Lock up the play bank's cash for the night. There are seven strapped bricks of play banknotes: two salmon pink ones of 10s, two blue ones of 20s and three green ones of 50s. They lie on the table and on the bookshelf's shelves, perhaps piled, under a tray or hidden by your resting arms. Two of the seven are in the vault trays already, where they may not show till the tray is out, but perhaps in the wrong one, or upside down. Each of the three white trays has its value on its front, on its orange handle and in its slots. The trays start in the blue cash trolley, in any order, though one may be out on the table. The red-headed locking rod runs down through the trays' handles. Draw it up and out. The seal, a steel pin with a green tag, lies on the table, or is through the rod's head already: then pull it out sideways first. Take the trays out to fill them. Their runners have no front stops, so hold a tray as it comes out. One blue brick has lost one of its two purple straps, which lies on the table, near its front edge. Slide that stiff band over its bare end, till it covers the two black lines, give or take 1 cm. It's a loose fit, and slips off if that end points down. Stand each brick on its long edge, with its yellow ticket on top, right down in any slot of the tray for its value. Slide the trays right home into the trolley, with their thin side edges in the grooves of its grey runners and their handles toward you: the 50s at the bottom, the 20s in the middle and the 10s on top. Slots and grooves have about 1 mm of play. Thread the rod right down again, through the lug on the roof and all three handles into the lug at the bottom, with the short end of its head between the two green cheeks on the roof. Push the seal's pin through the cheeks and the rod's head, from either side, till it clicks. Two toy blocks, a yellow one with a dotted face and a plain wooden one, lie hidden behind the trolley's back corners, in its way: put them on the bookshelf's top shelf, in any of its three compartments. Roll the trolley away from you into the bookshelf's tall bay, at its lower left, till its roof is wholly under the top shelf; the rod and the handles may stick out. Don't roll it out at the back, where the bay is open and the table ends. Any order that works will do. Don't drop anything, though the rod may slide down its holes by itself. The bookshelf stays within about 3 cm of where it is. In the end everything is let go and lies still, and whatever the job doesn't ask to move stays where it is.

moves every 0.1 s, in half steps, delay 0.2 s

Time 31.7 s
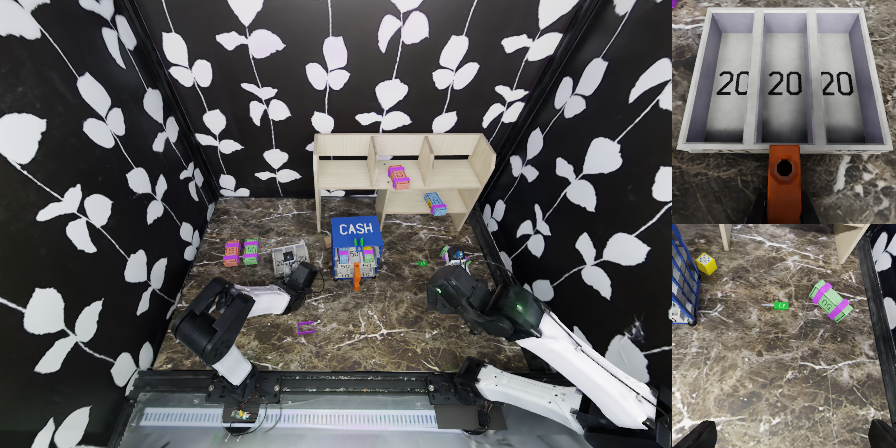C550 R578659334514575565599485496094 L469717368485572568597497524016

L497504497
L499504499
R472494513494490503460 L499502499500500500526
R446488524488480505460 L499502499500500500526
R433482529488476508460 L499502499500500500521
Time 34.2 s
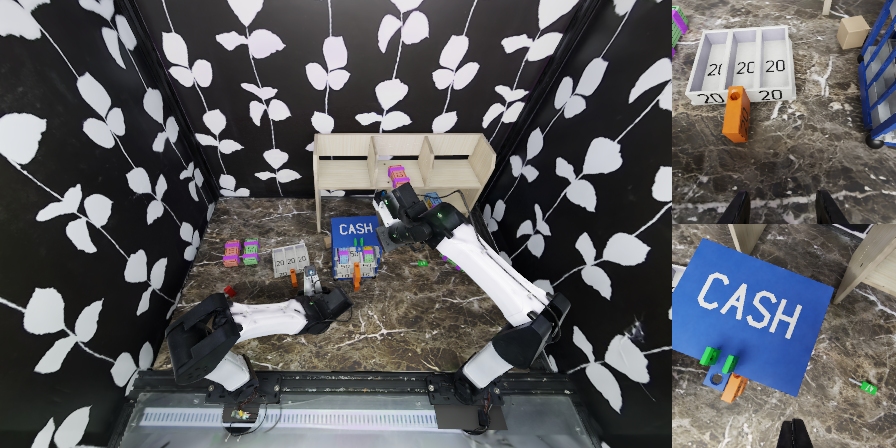C550 R538654372481585549592497540002 L487703351484561577598502519041

R460508559502484510500 L558446501530508497500
R467508554505488510500 L567446507531508493500
R466504564506492511500 L583444510532510488500
R472504555506494508500 L576446509529510489500
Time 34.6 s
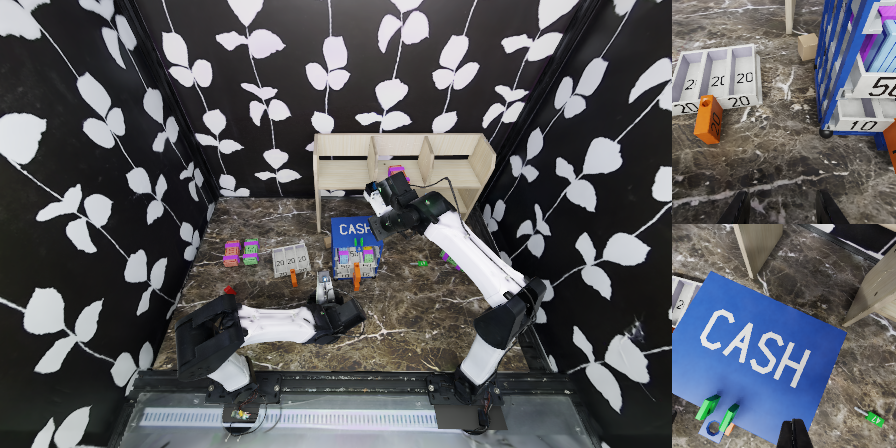C550 R533655382476584548589499546002 L497699348490554584599501511041

R476508538505494507500 L577452519525506493500
R481512524503494506500 L581458527523504499500
R487514518502496507500 L588464531521504500500
R488518516500496506500 L575466527520504502500
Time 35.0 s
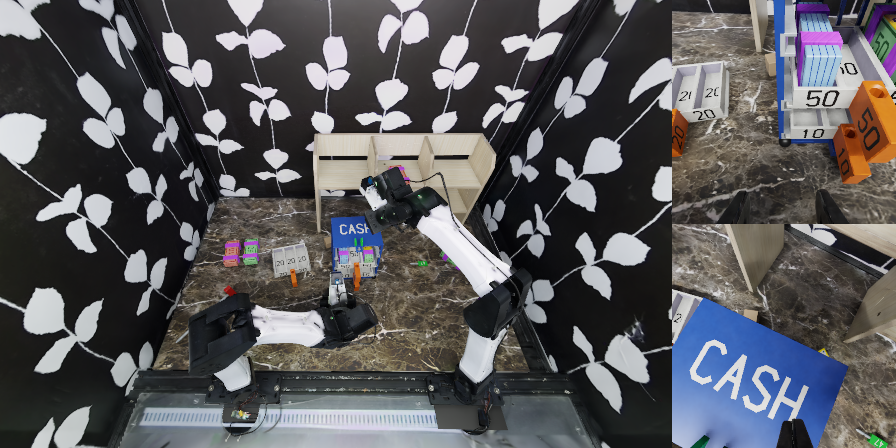C550 R531657388474583549588500547002 L508696348498547588600497504041

R491530510 L552466520516502501500
R492534506 L538466515513500501500
R493534505497496503500 L523468510511498499500
R494520503 L515472508511498499500
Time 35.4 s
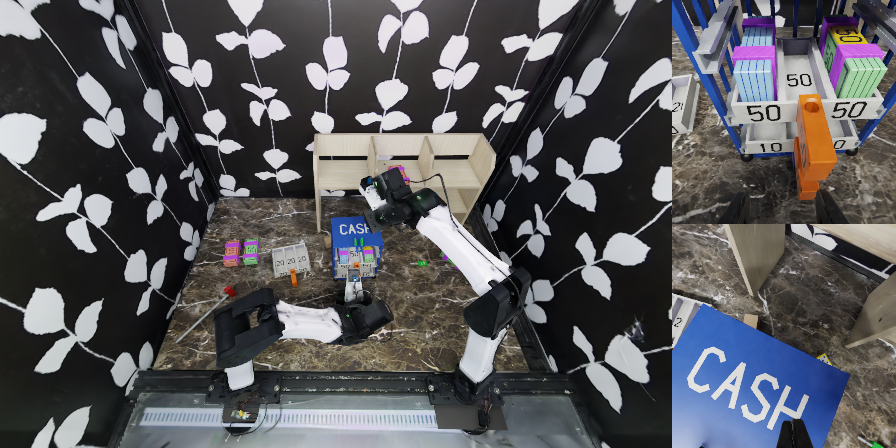C550 R530659390473583549588500547002 L518696351500543590600498501041

R492508506503498506500 L509476505510498501500
R493508505503498506500 L506476505510496501500
R493506505503498506500 L504478504510496501500
R493504505503498506500 L504478504510496501500
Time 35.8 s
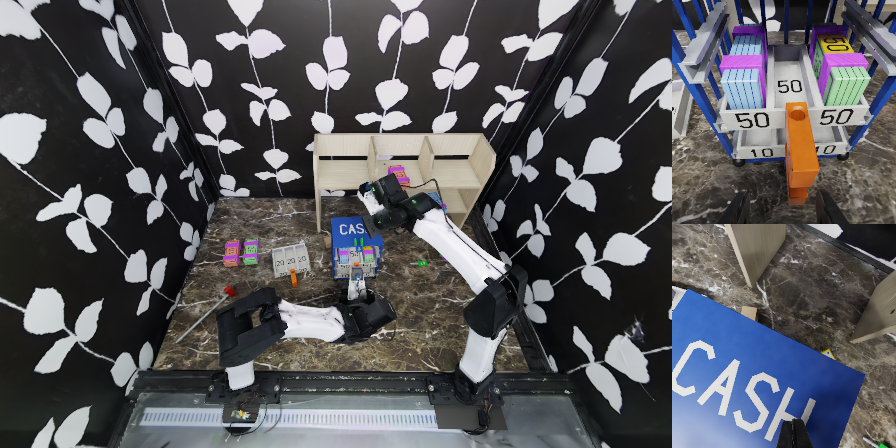C550 R530664390474584548588500548002 L520695352501542591600497500041

R493504505505498507500 L504480504508498500500
R494508503505498507500 L504484504
R496504502505498507500 L503492503
R497504500502498504500 L501496501
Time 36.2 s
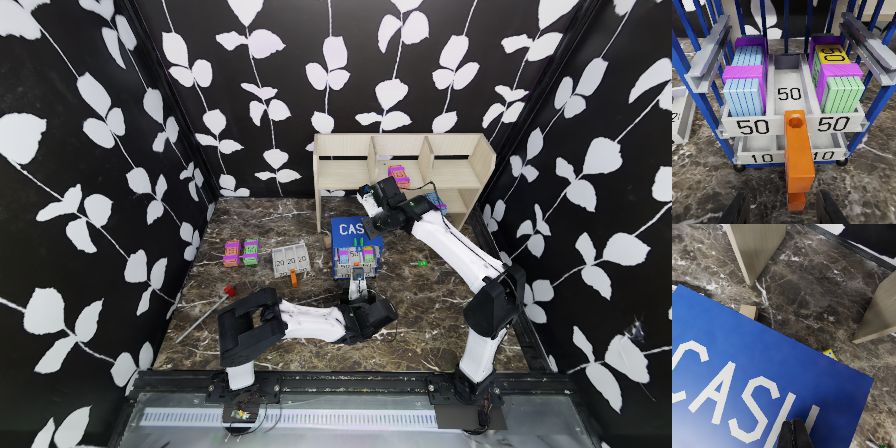C550 R530666390474584548588500548002 L520693352500539592600498501041

R499510499
R500516494497498503500
R501518493
R501518493
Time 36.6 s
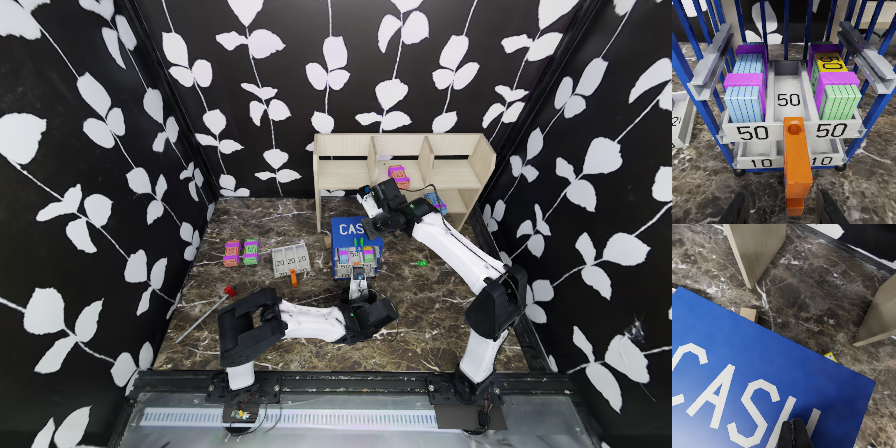C550 R530666390473583549588500548002 L521692353500538593600497501041

R501518493494498500500
R501518493494498500500
R501518493493498499500
R501518493494498500500
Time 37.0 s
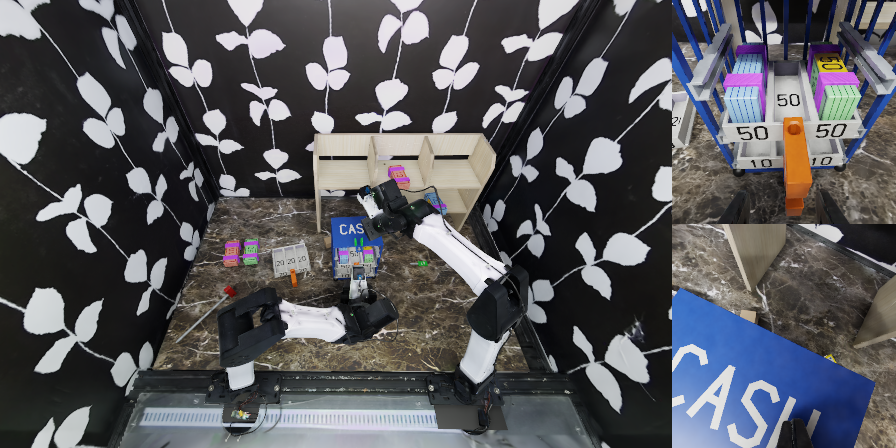C550 R530666390472582550588500548002 L521692353500538593600497501041

R501516493493498499500
R501516493493498499500
R501516493493498499500
R501516493494498497500
R501516493494498497500
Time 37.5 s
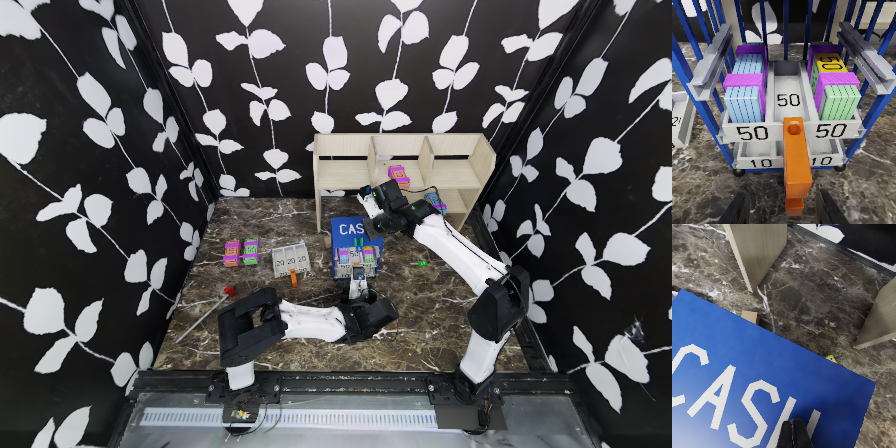C550 R530666390471582550588501548002 L521692353500538593600497501041

R501516493494498497500
R501516493494498497500
R501514493494498497500
R501514493494500497500
R501514493
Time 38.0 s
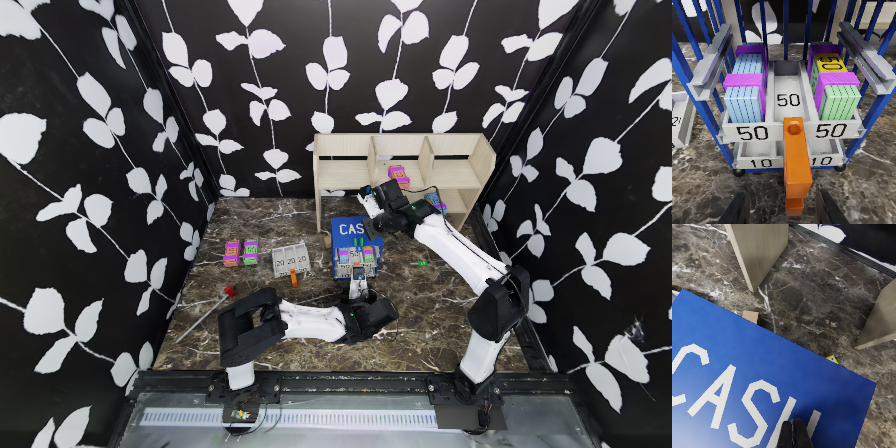C550 R530666390471582550587502548002 L521692352500538593600497501041

R501514496
R501512496
R501512496
R501512496
R501512496
R501512496
R501512496
R501512496
R501512496
R501512496
R501512496 L506504514500494500500
R501512496 L511508526500492500500
R501512496 L516510533500490500500
R501512496 L514504535500492497500
R501512496 L510498533501494496500
R501512496 L509496529
R501512496 L511496526
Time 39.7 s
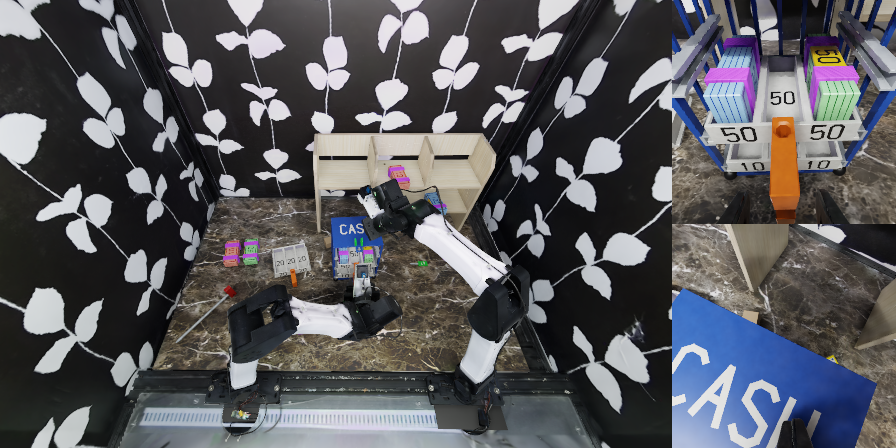C550 R530666390471582550587502548002 L523695356497539592600499503041

R501512496 L508498524
R501512496 L505500524
R501512496 L500500524501498499500
R501512496 L500502518
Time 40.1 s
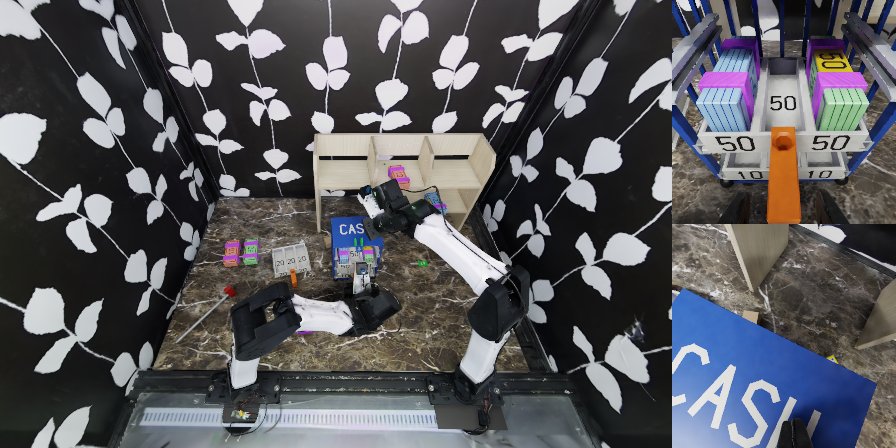C550 R530666390471582550587502548002 L523695358497539592600497504041

R501512496 L501504514
R501512496 L503504508
R501512496 L502502507
R501512496 L500502508
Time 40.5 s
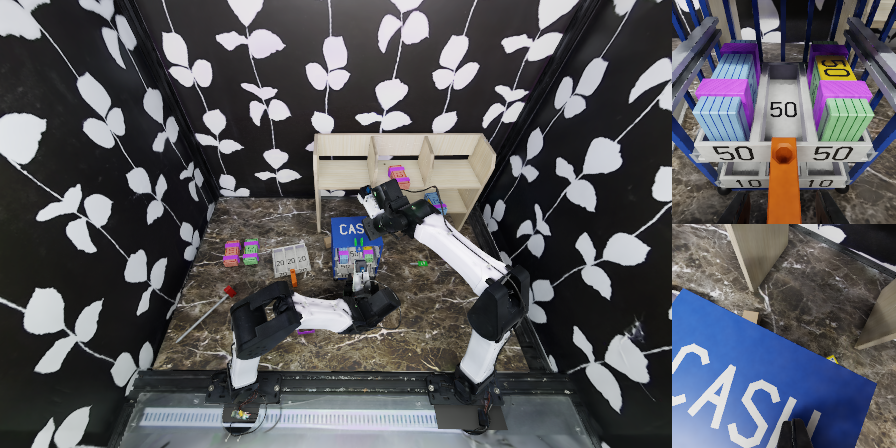C550 R530666390471582550587502548002 L523695360497538592600496505041

R501512496 L500500508
R501512496 L502500507
R501512496 L503498506
R501512496 L504496504
R501512496 L503494503
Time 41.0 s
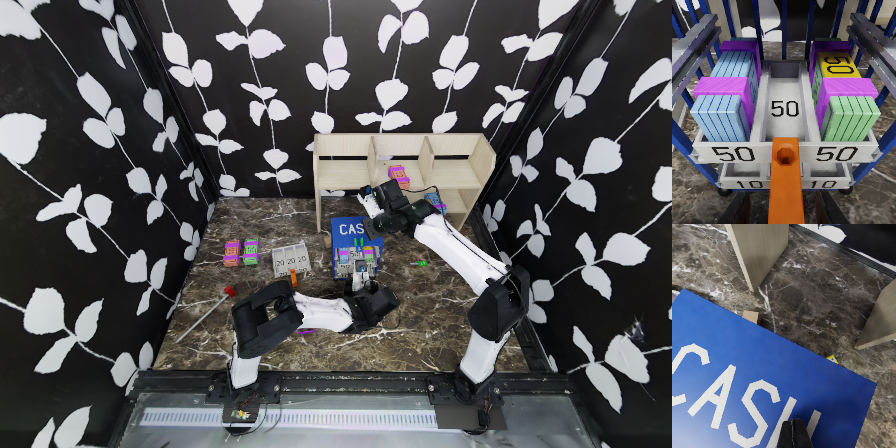C550 R530666390471582550587502548002 L523696360496538592600498505041

R501512496 L501496501
R501512496
R501512496
R501512496 L500498500500500500460
R501512496 L500498500500500500460
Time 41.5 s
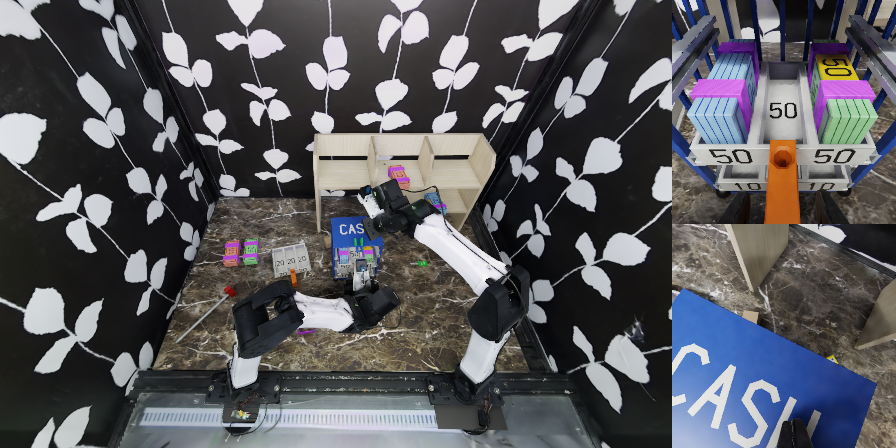C550 R530666390471582550587502548002 L523696361496538592600497505041

R501512496 L500498500500500500483
R501512496 L500498500500500500485
R501512496 L500498500500500500485
R501512496 L500498500500500500485
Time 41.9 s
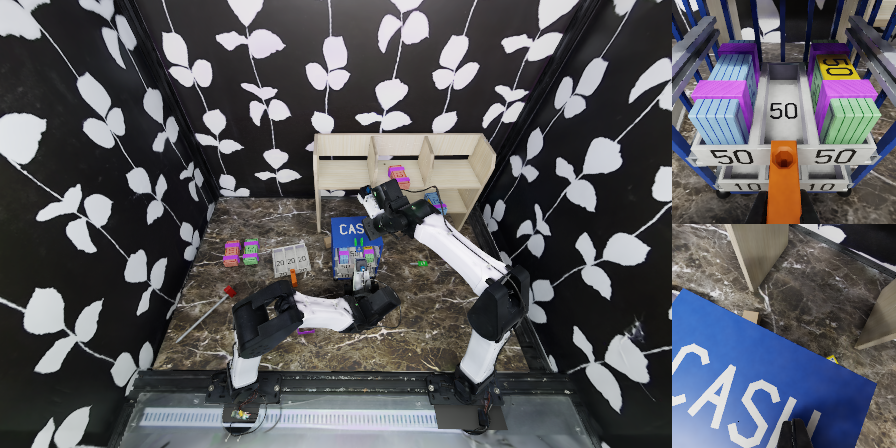C550 R530666390471582550587502548002 L523696361496538592600497505016

R501512496
R501512496
R501512496
R501512496
R501512496
R501512496
R501512496
R501512496
R501512496
R501512496
R501512496
R501512496
R501512496
R501512496 L495502479500496500490
R501512496 L490506461499494501490
R501512496 L487506448500494503490
R501512496 L487506440500494503490
R501512496 L487504443
R501512496 L487504445
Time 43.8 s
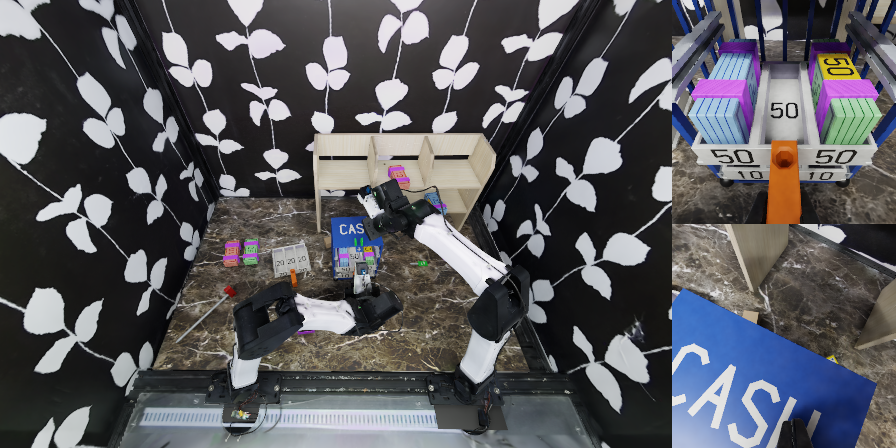C550 R530666390471582550587502548002 L523696357495538592600497507016

R501512496 L485504448
R501512496 L486504450
R501512496 L486504453
R501512496 L485502454
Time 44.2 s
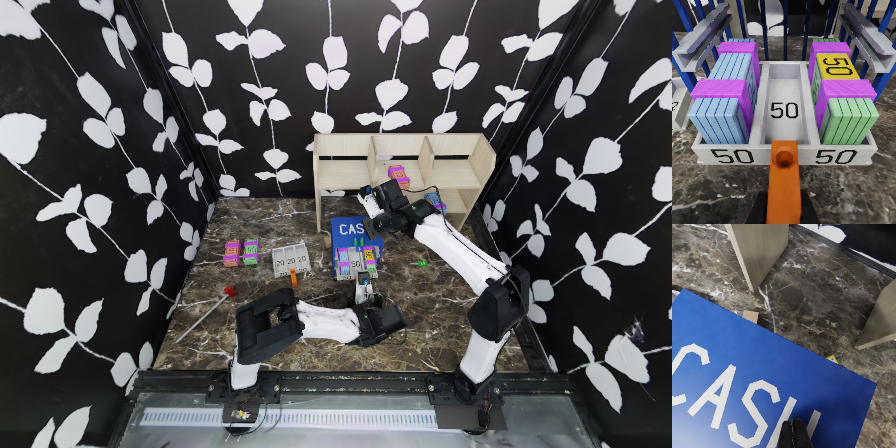C550 R530666390471582550587502548002 L524696350494538592600497507016

R501512496 L485504457
R501512496 L487504458
R501512496 L487504461
R501512496 L487504461
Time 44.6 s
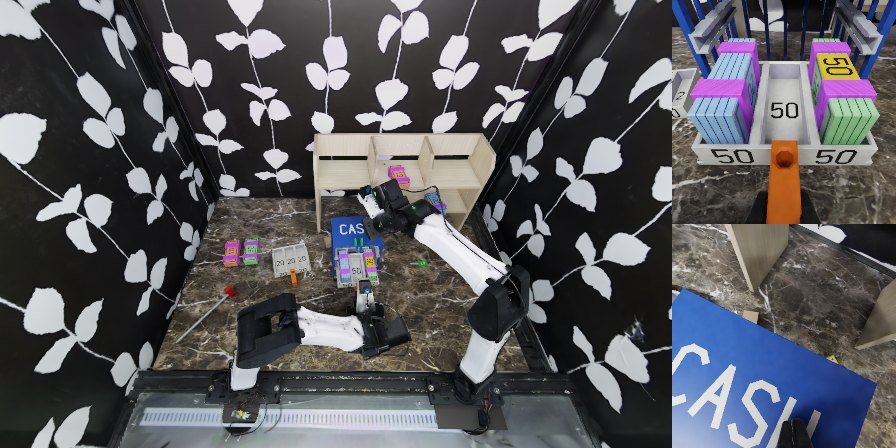C550 R530666390471582550587502548002 L524696343494539592600497507016

R501512496 L487506464
R501512496 L487506464
R501512496 L486506465
R501512496 L488504465
